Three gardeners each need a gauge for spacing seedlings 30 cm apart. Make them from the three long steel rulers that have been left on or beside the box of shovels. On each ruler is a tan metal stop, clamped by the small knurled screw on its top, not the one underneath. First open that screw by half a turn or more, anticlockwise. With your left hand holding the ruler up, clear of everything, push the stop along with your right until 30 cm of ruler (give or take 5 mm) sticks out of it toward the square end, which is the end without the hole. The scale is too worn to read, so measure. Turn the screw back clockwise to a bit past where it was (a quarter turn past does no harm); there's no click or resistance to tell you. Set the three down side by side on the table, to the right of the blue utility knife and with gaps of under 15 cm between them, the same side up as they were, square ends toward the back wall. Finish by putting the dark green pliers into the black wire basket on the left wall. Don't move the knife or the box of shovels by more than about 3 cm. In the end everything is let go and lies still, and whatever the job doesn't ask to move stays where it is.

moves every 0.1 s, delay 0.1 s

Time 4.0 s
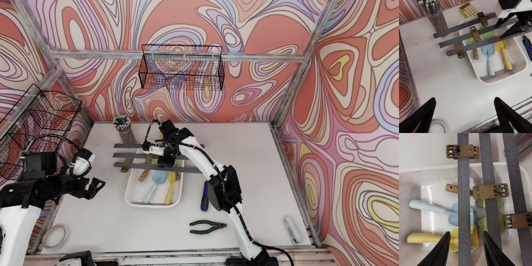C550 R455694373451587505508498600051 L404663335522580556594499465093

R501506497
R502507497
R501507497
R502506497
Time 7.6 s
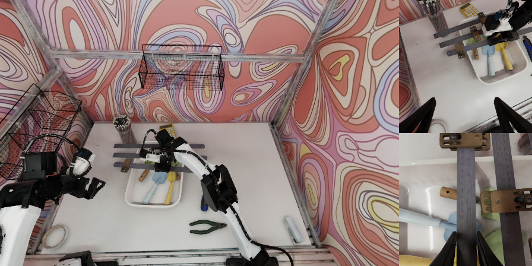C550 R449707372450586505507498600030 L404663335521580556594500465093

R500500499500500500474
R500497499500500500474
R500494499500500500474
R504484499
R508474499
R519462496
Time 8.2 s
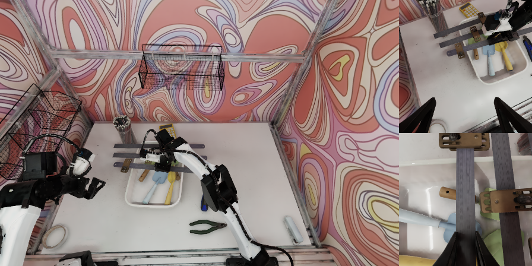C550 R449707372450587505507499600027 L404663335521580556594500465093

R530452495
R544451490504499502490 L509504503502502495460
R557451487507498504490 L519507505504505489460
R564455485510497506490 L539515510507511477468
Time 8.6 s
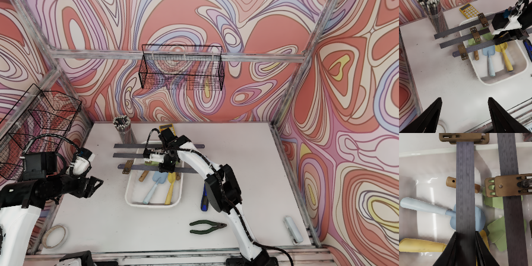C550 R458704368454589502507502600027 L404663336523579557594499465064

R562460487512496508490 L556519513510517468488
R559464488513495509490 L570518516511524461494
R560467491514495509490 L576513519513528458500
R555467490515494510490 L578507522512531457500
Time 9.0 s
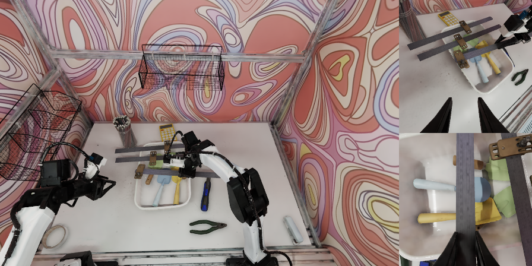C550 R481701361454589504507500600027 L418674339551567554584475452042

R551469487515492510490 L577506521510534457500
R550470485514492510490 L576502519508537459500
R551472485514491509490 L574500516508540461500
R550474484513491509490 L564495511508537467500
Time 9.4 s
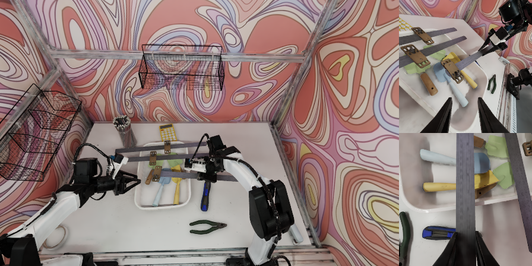C550 R502698357451587509506493600027 L441684347586539534551447432042

R548476482512491508490 L553491506508534472500
R533478483510491507490 L532480503511523480500
R519480485508492506490 L518476500511516487500
R504482490507492506490 L507480495508509492500
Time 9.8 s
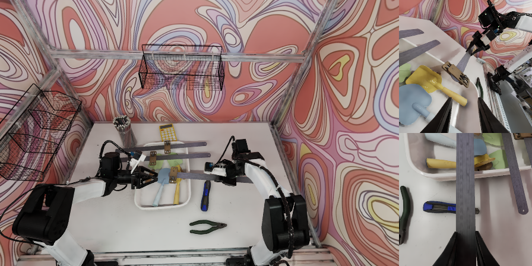C550 R520696354448584515505485599027 L456687351598515509517440422042

R497483492505494506490 L504487495505507495500
R495483494504496506490 L503494494502505497500
R495483495504497505490 L503497494501504498500
R495483495504498505490 L502498495501504498500
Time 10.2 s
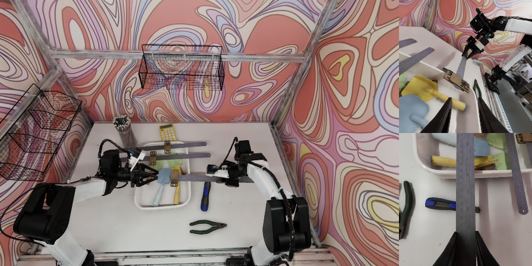C550 R521696353447584514500483599027 L457684351599511506511444418042

R496483495503498505490 L502499496500503499500
R496485496503498505490 L501500497
R498490498502499503490
R499495500
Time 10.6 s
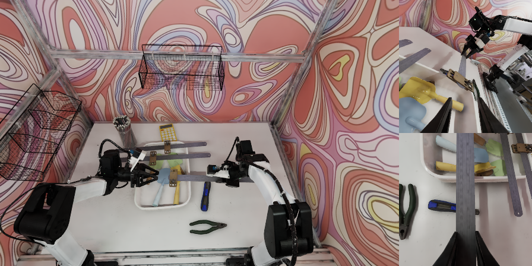C550 R520692352444581515499481598027 L457683350600509503508444417042

hold
hold
R501499502
R501499502
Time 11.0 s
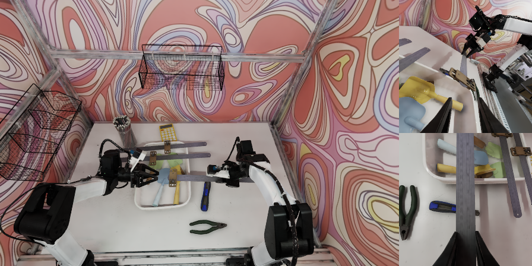C550 R519692351443581515499481598027 L457683350600510503508444418042

R501499502
R500499502
R500499502
R500499502
R500499502
R500499502
R501498506500506500490 L498500501501498500500
R501497509499511499490 L496500500501496500500
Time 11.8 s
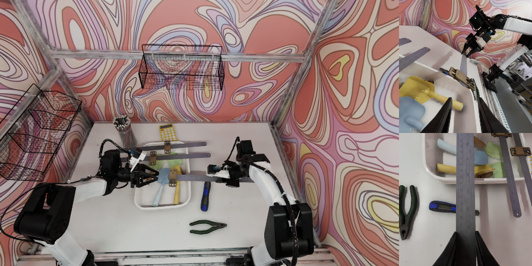C550 R519692351443581515499481598027 L457683350600510502508444418042

R503495517497523499490 L491500500500492500500
R505494524496533498490 L487501498499489500500
R507494529495542498490 L486498499500488500500
R507494531494546499490 L485492502503488500500
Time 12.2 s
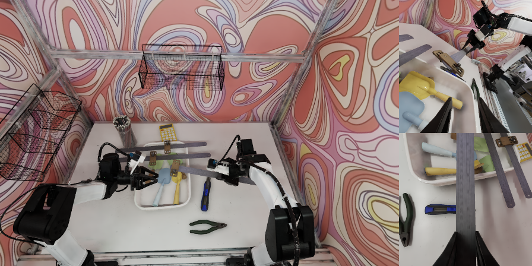C550 R520690355447581524519484597027 L456685348599510506511441420042

R509495531494549499490 L488490505504490500500
R512495532494550500490 L492492504503493500500
R514493532496551500490 L494494503502495500500
R515491533497552501490 L495496501501496500500
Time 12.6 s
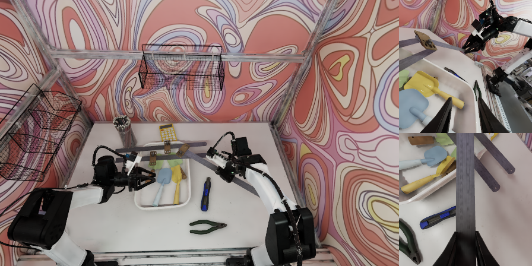C550 R521689361461585536558492581027 L454684349599510513516443419042

R516493530498552501490 L495496501501496500500
R516496528498552502490 L495496500501497500500
R517500524497552502490 L495496501501497499500
R518503522497553502490 L497498501
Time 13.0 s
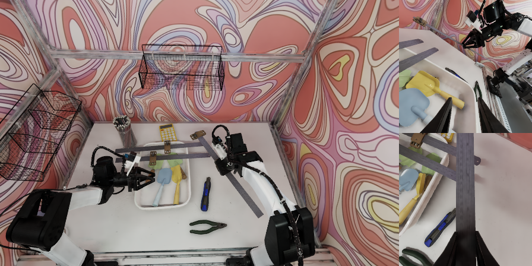C550 R524685367478586546588497548027 L454683349598510515518443420042

R519504516498553502490
R520505512498553502490
R520506507499553502490
R521506506500553502490
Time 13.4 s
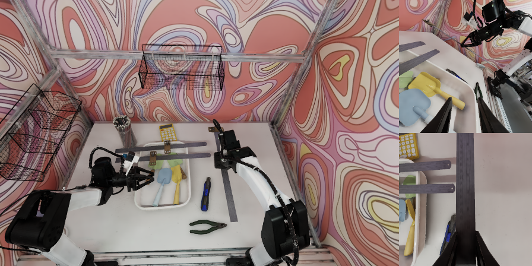C550 R527685370495588548600504503027 L453683349598509516519444419042

R519507501501552502490
R519508498501552501490
R517508495502552501490
R516509493503553500490
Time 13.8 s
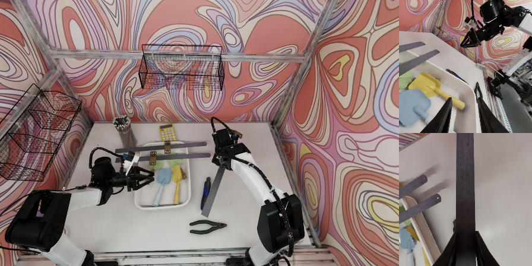C550 R529686370510590543590510458027 L453683349598509516519444419042

R514510490503553499490
R512511487504553498490
R510511485504552497490
R508511482505552496490
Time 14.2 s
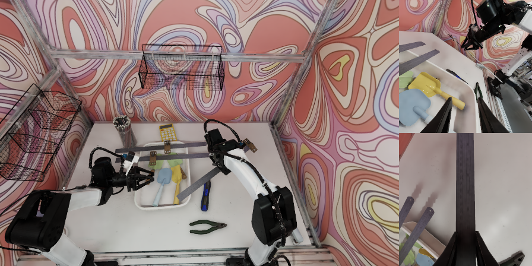C550 R529688366522591535560515421027 L453683349598509516519444419042

R505511485505545495490
R503512487505538494490
R503511493505526493490
R503510497505517492490
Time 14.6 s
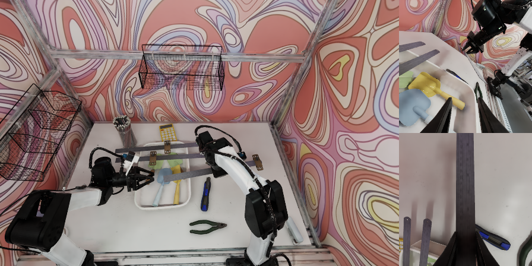C550 R526691362529592526523519405027 L453683349598509516519444419042

R506507500504509491490
R509505502503505490490
R511505502502503490490
R512505502501502489490
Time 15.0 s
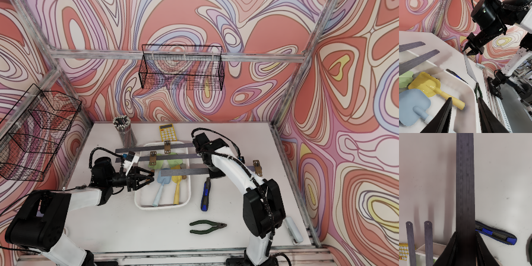C550 R525691361530592525513522403027 L453683349598509516519444419042

R511505502501501489490
R511505502501501489490
R511505502500500490490
R509503501500500492490
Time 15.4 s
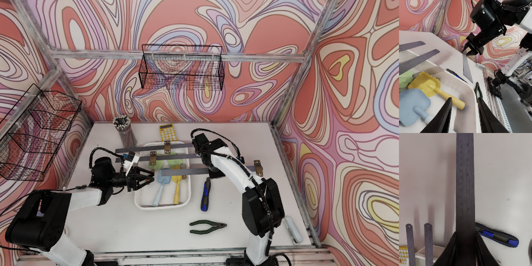C550 R525692362533591525512522403027 L453683349598509516519444420042

R508501500500500494490
R506499499500500496490
R504500498
R502501498
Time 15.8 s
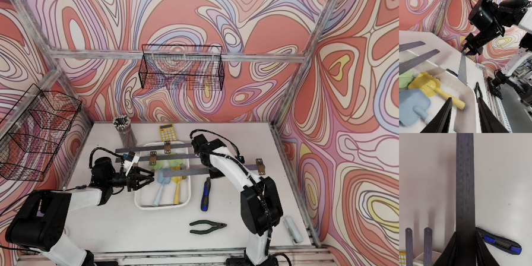C550 R527692363538589526513523404027 L453683349598509516519444420042

R501502497
R500502498
R500501498
hold
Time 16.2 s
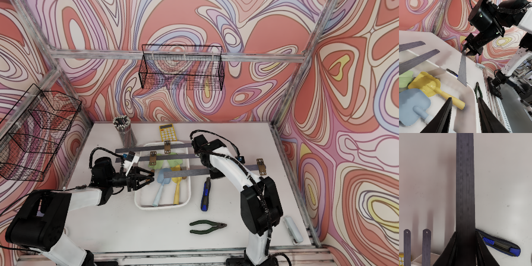C550 R528693362539588526514522403027 L453683349598509516519444420042

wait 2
L503500501492500499500
L506501502485499498500
L512502504467497496500
L517502507454496495500
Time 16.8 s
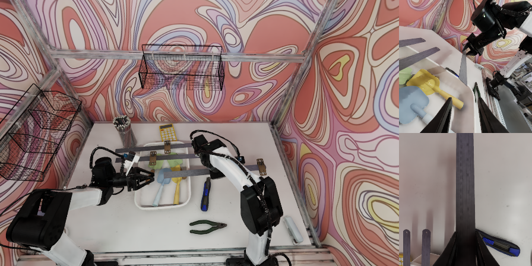C550 R528693362539588525514522403027 L453684349598510516519436425042

L523500508449495494500
L525497511449494493500
L527495512462494494500
L528494513475495496500
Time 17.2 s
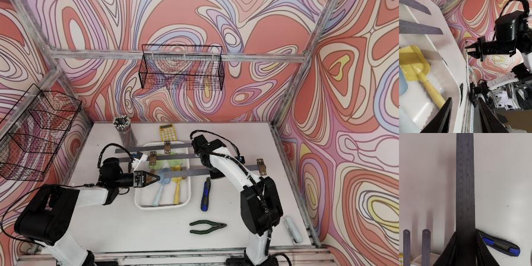C550 R528693362539588525514522403027 L459688349598512514516408465042

L527492513488496497500
L524490513496497498500
L518490511500497498500
L513490510502497498500
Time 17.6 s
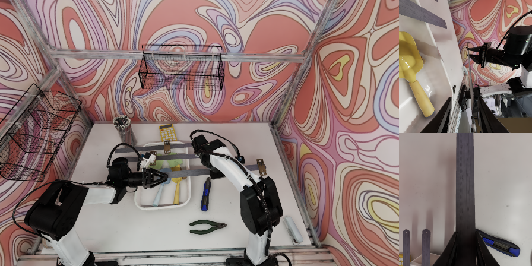C550 R528693362539588525514522403027 L467689351598512514515403482042

L508490509503498498500
L506489508503498498500
L505489507503499498500
L504489506503499498500
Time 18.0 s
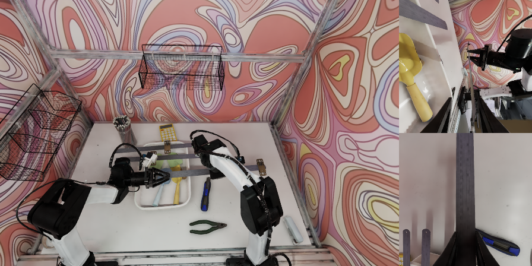C550 R528693362539589525514522403027 L468689352598512515515402484042

L504489505504499498500
L505490505504499498500
L504491504503500499500
L503494503
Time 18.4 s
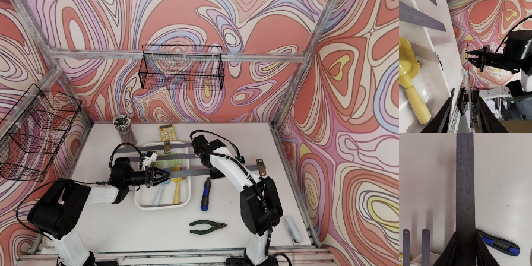C550 R527693362539589525514522403027 L469687353598511516514403482042

L501497502
hold
hold
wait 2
L499501499500500500460
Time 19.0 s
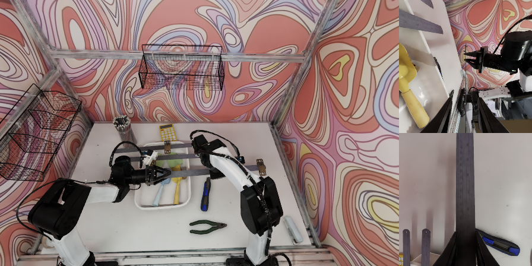C550 R527693362539589525514522403027 L469686354598510516514403481042

L499500499500500500460
L499500499500500500480
L500501500
L499501500
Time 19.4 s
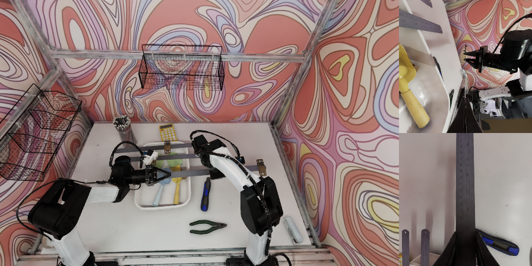C550 R528693362539589525513521403027 L470686353598510515513403480002

hold
R499499502501500500519
R499499501501500500519
R500494500501500500517
R501489499 L499498499
R505479498501501501500 L500496499503501499499
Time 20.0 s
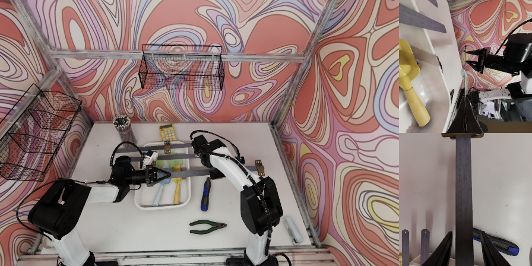C550 R528693362539589525513521403045 L469687354598512517515402484002

R508470497500502502500 L500496499504501499499
R524471499499510508487 L500496499504501499499
R538477500498517514487 L500496499504501499499
R555489503496526521492 L500496499503501499499
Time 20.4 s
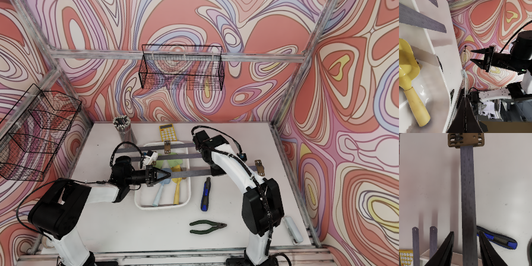C550 R530686363537590524509523403036 L469687354598512517515402484002

R558497505496529526500 L500496499503501499499
R554501508499530530500 L500497499
R549503510501529532500 L500498498
R546505512504529533500
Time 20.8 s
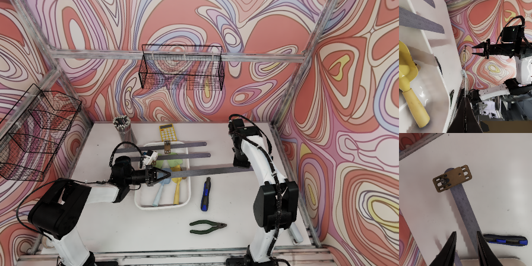C550 R553684366522597513472519406032 L469686354598511516514403481002

R545507516506529533500
R537509516506525530500
R529509518507520526500
R512506515506512519500
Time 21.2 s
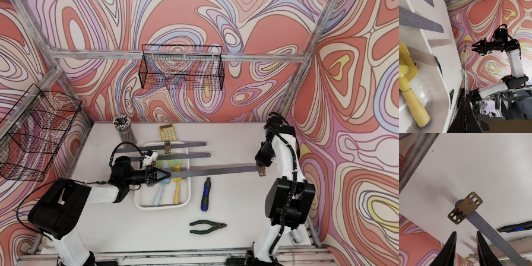C550 R572685369500599514439511421032 L469687353598511516514403481002

R501503513505506513500
R494501510504502508500
R496501509503502506500
R497502508502501504500
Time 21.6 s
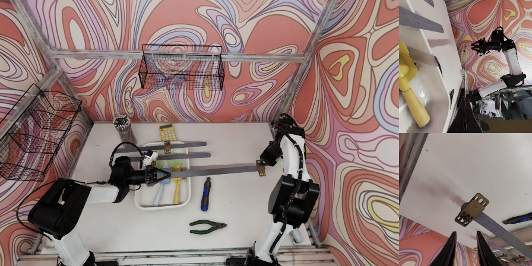C550 R574686371491598517433507426032 L469687353598511516514403481002

R498503507502501504500
R499503506501501503500
R499503506501501503500
R499503505501501503500
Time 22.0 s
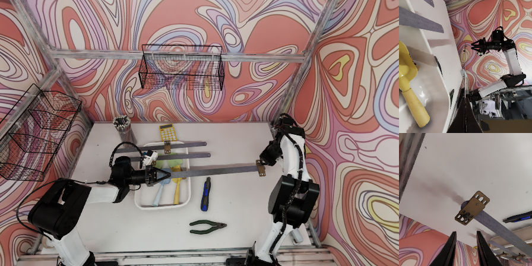C550 R574686372490598518433507426032 L469687353598511516514403481002

R500502504
R500501502
hold
hold
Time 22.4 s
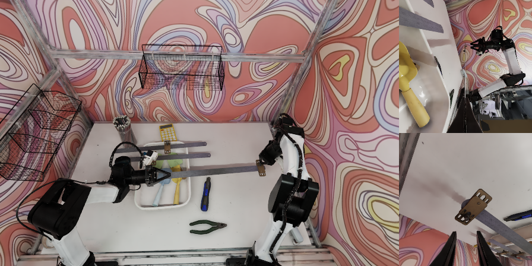C550 R573687373488597519432506427032 L469686353598511516514403481002

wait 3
R501502499
R501504499
R501510499
R500515498500500501500
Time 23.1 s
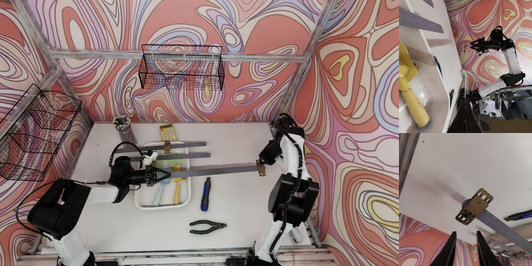C550 R573687373488597520432506427032 L469686353598511516514403481002

R500519497
R500518497500500502500
R499514499
R498512500
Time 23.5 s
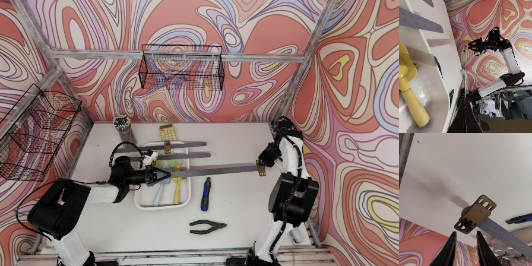C550 R574691373487597519432505427032 L469686353598511516514403481002

R498509500
R498507499
R497506497
R497506496
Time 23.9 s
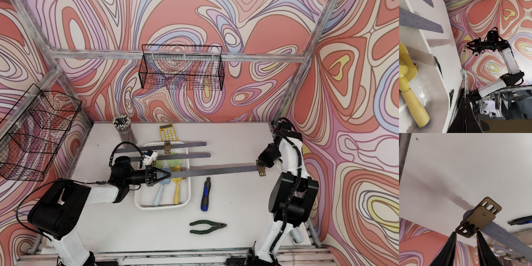C550 R574693374487597521432506427032 L469686353598511516514403481002

R497505496
R497505495
R497504496
R498502497
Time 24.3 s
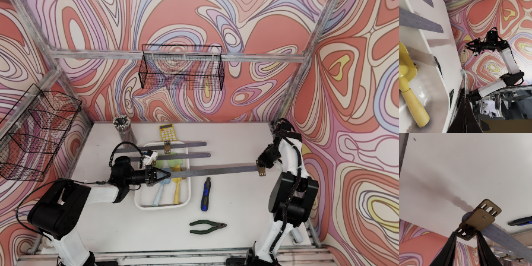C550 R574694373486597520432505427032 L469686353598511516514403481002

hold
hold
hold
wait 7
R500498500500500500468
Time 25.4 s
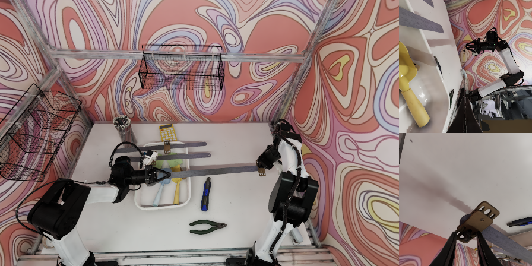C550 R574695373486597519432505427032 L469686353598511516514403481002

R499497501500500500468
R499496501500500500487
R500496501501500499493
R501496501501500499493
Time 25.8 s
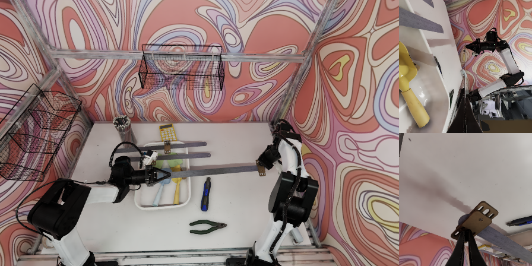C550 R573695373485597519432504427008 L469686353598511516514403481002

R501496501501500499493
R501496501502490497493
R501496501503480495493
R501496501506459491493
R501496501509441487493
R501496501511427484493
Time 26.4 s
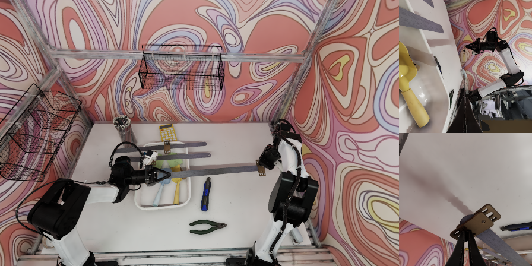C550 R573695373486597519449509414008 L469686353598511516514403481002

R501496501512419483493
R501496501512415482493
R500496501513413481493
R500496501513412481493
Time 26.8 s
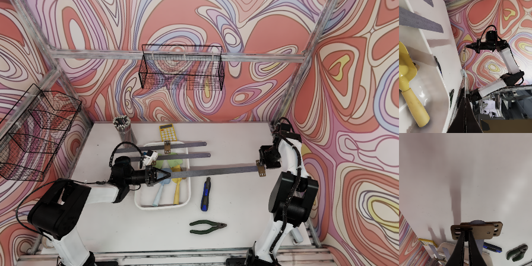C550 R574695373486597519523522405008 L469686353598511516514403481002

R501496501513411481493
R501496501513411481493
R501496501513411481493
R500496502513411481493
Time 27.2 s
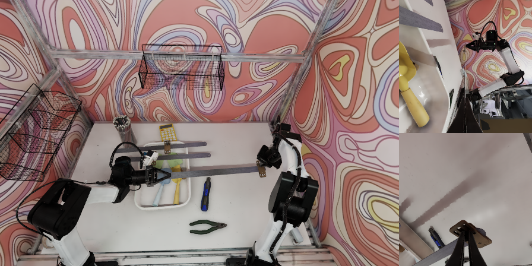C550 R574695373487597518588520457008 L470686353598511515514403481002

R500496502513410481493
R500496502514410482493
R500496502514410482493
R500496502512421484493
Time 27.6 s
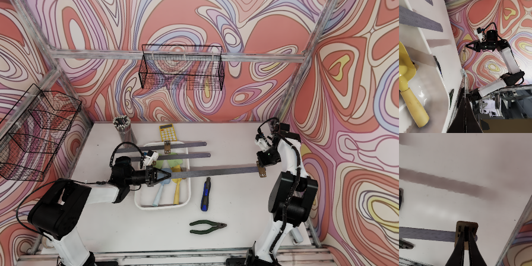C550 R573695373488598518591504540008 L470686353598511515514403481002

R500496502511431487493
R500496502508453491493
R501496502506470495493
R501496502504484498493
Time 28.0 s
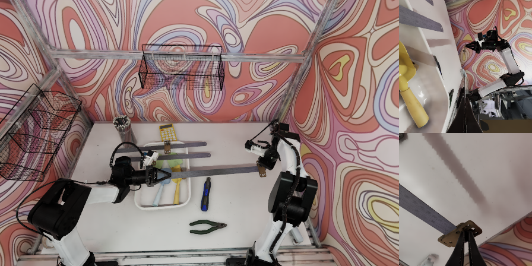C550 R573695373488598518551490586008 L470686353598511516514403481002

R501496502503491499493
R501496502502496500493
R501496502502498500493
R501496502
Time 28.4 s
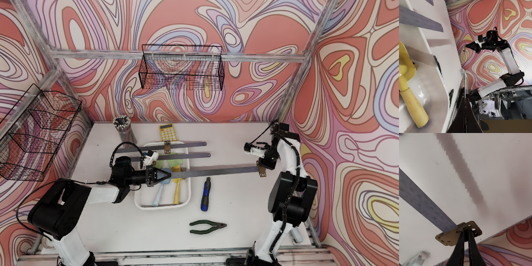C550 R573695373488598518541488590008 L470686353598511516514403482002

R501496502
R501496502
R501496502
R501496502
R501496502
R501497501
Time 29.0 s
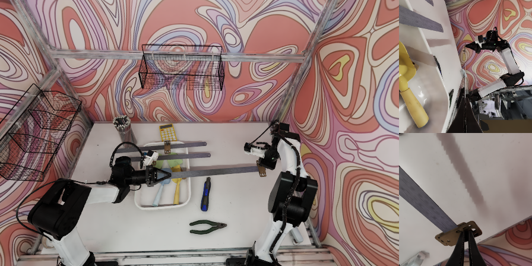C550 R573695373487597519540488591008 L470686353598511516514403481002

R501498501
hold
hold
hold
